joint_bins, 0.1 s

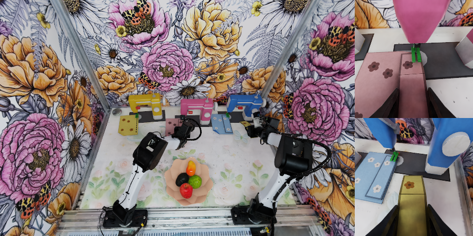R joints -21 110 61 6 -22 -20, 479 -414 79, 77 12 -62, 15 -99 0, 49. L joints -36 135 84 14 -27 -19, 519 18 28, 84 -6 -54, -6 -100 1, 50. Camera -136 68 912, 64 -2 -76, -2 -100 0

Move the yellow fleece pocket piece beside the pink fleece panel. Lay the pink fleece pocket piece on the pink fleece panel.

128 128 128 128 128 128 116 128 128 128 128 128 128 123
